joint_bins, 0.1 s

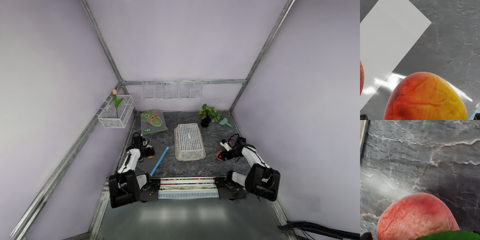R joints -21 69 35 -53 -25 -40, 186 -299 54, 19 39 -90, 36 -88 -30, 90. L joints 12 66 34 -45 10 -2, 210 315 51, 25 -14 -96, 21 -96 20, 90. Camera -115 66 884, 64 -2 -77, -2 -100 0

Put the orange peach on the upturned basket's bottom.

129 129 126 131 128 129 254 127 130 126 131 128 127 254
